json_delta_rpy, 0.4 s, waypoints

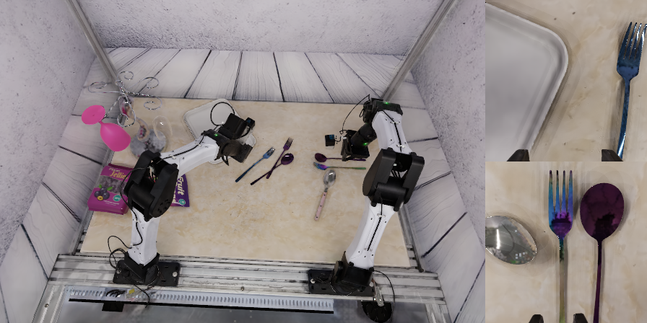R 425 -354 93, -1 20 -98, 100 0 -1, 19. L 439 27 84, 47 -29 -84, -55 -84 -2, 43. Camera -114 -2 927, 51 2 -86, 5 -100 0

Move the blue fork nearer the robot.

{"right": {"position": {"x": 0.0, "y": 0.3, "z": -3.0}, "rotation": {"roll": 0.3, "pitch": 0.5, "yaw": -0.1}}, "left": {"position": {"x": -6.9, "y": -56.7, "z": -33.1}, "rotation": {"roll": 5.0, "pitch": 9.0, "yaw": -9.2}, "grip": 0.37}}
